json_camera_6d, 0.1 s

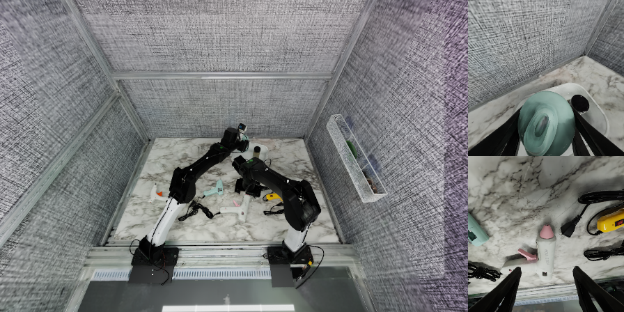R 68 196 861, -1 63 78, 97 19 -14, 73. L 57 -97 1001, 51 -31 80, 82 45 -35, 61. Camera 887, 0 -63 -78
{"right": {"position": [0.068, 0.196, 0.861], "rotation": [0.235, -0.752, 0.616, 0.972, 0.188, -0.141], "gripper": 0.073}, "left": {"position": [0.057, -0.097, 1.001], "rotation": [0.251, -0.838, -0.484, 0.820, 0.450, -0.354], "gripper": 0.061}}

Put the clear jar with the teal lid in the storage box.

{"right": {"position": [0.066, 0.197, 0.864], "rotation": [0.223, -0.753, 0.619, 0.975, 0.175, -0.140], "gripper": 0.073}, "left": {"position": [0.051, -0.098, 0.999], "rotation": [0.260, -0.849, -0.459, 0.824, 0.443, -0.353], "gripper": 0.020}}
